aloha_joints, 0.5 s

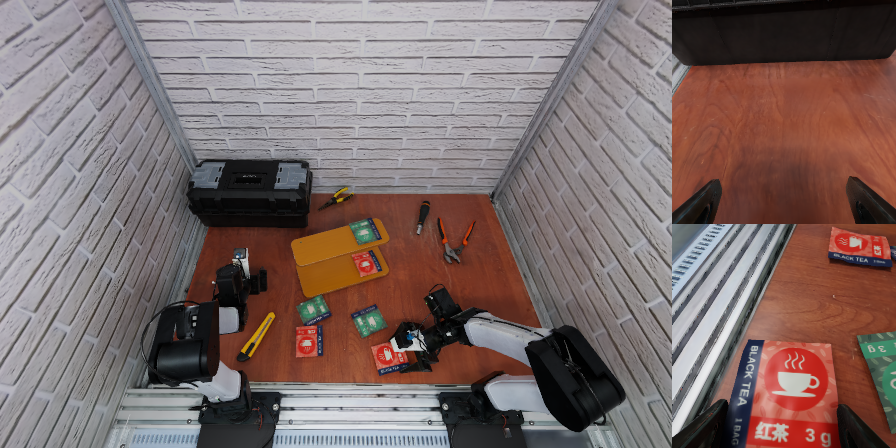R joints 25 77 23 -25 -48 -75, 125 -111 36, -19 74 -65, 97 24 -1, 77. L joints 8 90 22 38 2 6, 374 346 58, 86 8 -51, 5 -100 -7, 89. Camera -115 62 931, 61 0 -79, 0 -100 0
[0.133, 1.563, 0.376, 0.668, 0.032, 0.111, 1.00, 0.438, 1.351, 0.410, -0.429, -0.843, -1.304, 0.87]

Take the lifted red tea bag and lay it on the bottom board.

[0.133, 1.563, 0.376, 0.668, 0.032, 0.111, 1.00, 0.436, 1.352, 0.418, -0.422, -0.933, -1.309, 0.80]
